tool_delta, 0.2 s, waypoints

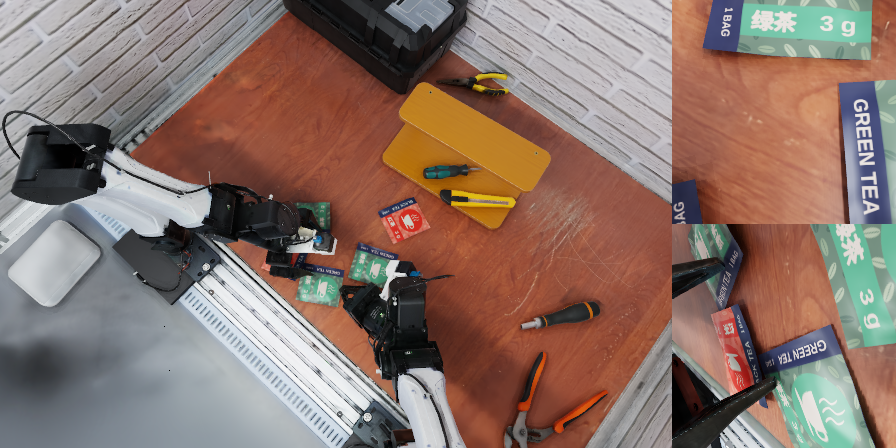R 16 896 139, -56 63 54, 44 78 -44, 0. L -55 937 231, 62 78 -6, -19 7 -98, 88. Camera 957, 0 96 29, 100 0 0

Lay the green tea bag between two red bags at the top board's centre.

R500500500500500500500 L516525491498516495501
